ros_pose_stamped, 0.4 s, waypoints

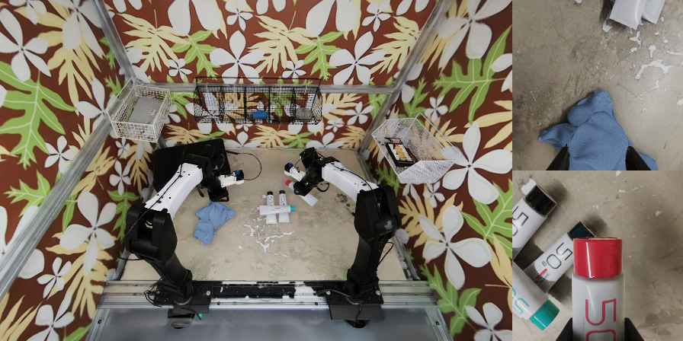R 394 -148 96, 20 21 -96, 73 -69 0, 33. L 325 171 163, 10 -32 -94, -94 -35 1, 43. Camera -126 51 886, 63 -1 -78, 0 -100 1
right_pose: {position: {x: 0.3943, y: -0.1480, z: 0.0962}, orientation: {x: -0.908, y: -0.391, z: -0.138, w: 0.059}}
right_gripper: {position: 0.0327}
left_pose: {position: {x: 0.3250, y: 0.1715, z: 0.1629}, orientation: {x: 0.810, y: -0.561, z: 0.135, w: 0.103}}
left_gripper: {position: 0.0430}

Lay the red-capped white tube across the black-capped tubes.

right_pose: {position: {x: 0.3867, y: -0.0549, z: 0.0909}, orientation: {x: -0.696, y: -0.699, z: -0.117, w: 0.120}}
right_gripper: {position: 0.0277}
left_gripper: {position: 0.0427}
